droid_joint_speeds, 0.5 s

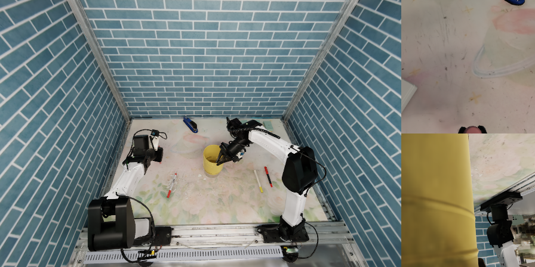R joints 28 112 97 -72 -47 97, 276 -16 174, -32 66 -68, -92 -40 5, 6. L joints 3 76 46 -15 12 11, 370 285 153, 71 -18 -68, -24 -97 0, 10. Camera -121 89 876, 64 -3 -77, -2 -100 1

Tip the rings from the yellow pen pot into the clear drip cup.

[0.10, -0.10, 0.30, -0.01, 0.74, -0.60, 1.00, 0.00, 0.00, 0.00, 0.00, 0.00, 0.00, 1.00]
